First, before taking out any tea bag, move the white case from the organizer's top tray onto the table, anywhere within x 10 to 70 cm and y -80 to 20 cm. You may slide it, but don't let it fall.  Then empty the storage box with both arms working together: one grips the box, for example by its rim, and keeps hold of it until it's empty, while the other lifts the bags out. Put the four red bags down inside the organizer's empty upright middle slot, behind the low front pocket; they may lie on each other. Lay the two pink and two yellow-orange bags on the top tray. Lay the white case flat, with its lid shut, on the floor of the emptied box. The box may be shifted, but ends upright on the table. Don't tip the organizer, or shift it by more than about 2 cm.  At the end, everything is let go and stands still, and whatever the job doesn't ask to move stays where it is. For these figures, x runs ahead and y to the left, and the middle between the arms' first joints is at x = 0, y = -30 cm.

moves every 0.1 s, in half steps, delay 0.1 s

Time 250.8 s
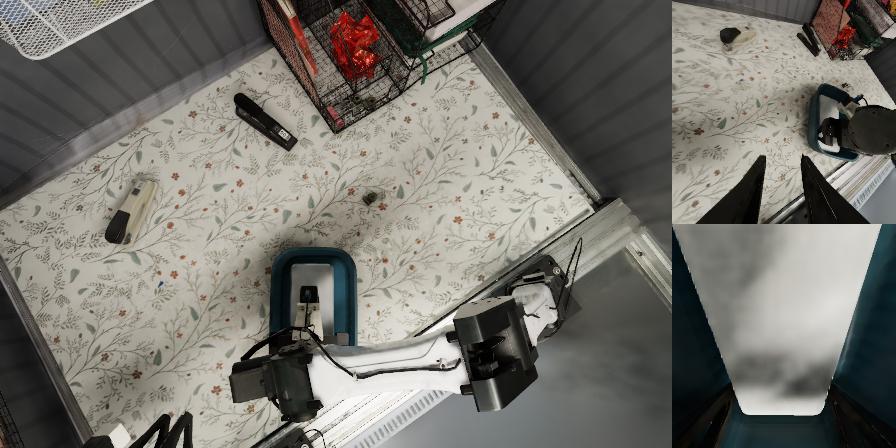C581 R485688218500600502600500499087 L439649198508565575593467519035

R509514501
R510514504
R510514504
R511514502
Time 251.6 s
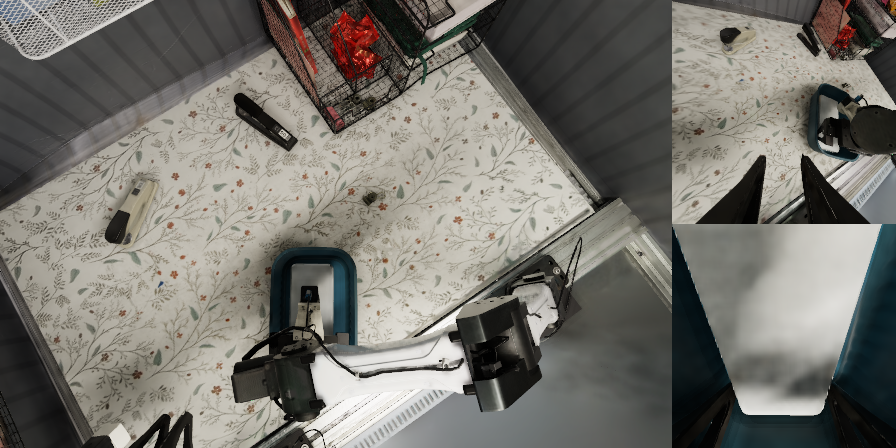C581 R485688218499600502600501499087 L439649198508565575593467519035

R511512502501500494490
R510512504501500494490
R500500500500500500490
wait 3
R500500500500500500514
hold
hold
R497498498
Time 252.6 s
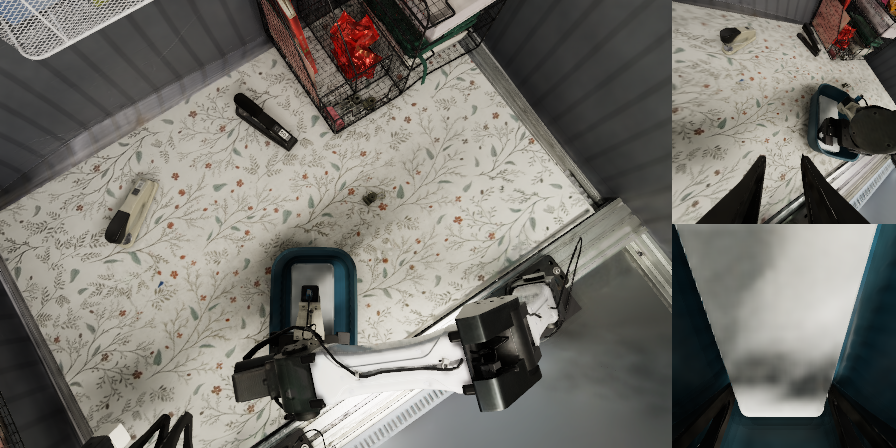C581 R485688218499600502600501499087 L439649198508565575593467519035

R497498498
R497498498
R497498498
R501490498
R504484500499500497500
R504478500
R507472500
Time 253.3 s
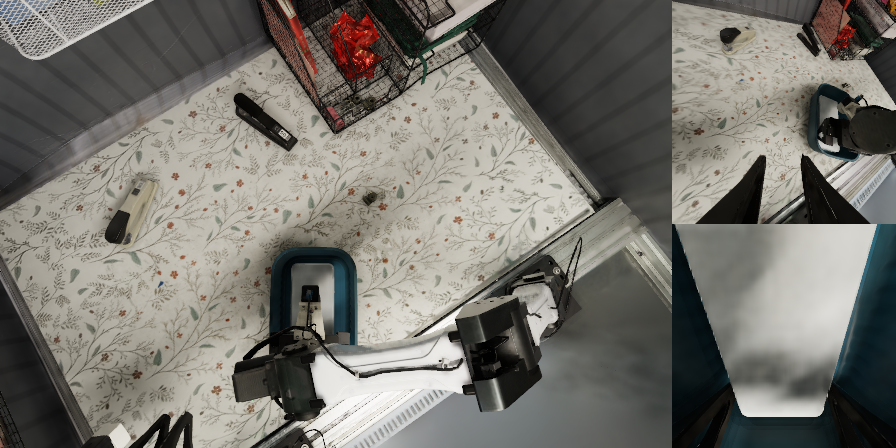C581 R486688218501600502600499499088 L439649198508565575593467519035

R503466499
R500460500
R500450500499500502500
R498442499
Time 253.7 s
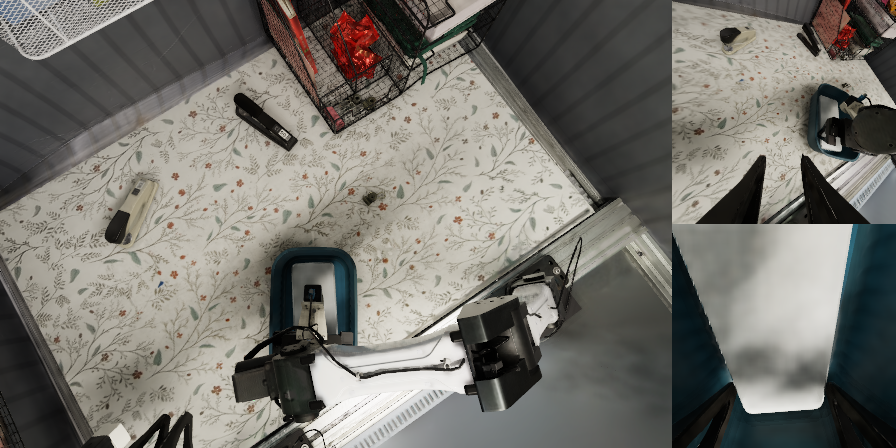C581 R488686219504600503600497499088 L439649198508565575593467519035

R504436500499500502500
R509432501498500499500
R511416502498498499500
R511400502499496502500
